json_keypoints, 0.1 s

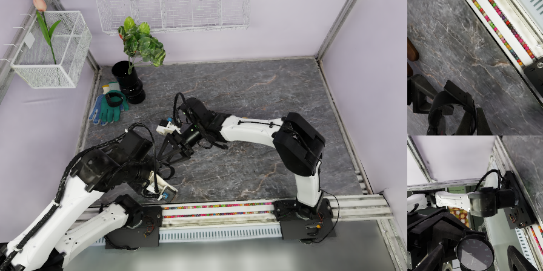R 151 168 183, -60 78 -19, 8 -17 -98, 70. L 95 183 175, 14 -36 -92, -72 60 -35, 4. Camera -110 40 841, 46 0 -89, -4 -100 -2
{"right": {"points": [223.1, 74.5, 205.3, 147.0, 175.4, 226.8, 154.6, 159.9, 138.6]}, "left": {"points": [77.8, 227.0, 285.1, 86.0, 190.4, 170.5, 103.5, 176.1, 178.8]}}

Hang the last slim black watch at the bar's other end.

{"right": {"points": [218.1, 77.2, 223.5, 138.1, 177.3, 227.3, 157.2, 155.5, 142.4]}, "left": {"points": [77.8, 227.0, 285.1, 87.5, 189.2, 171.2, 102.0, 177.3, 178.2]}}
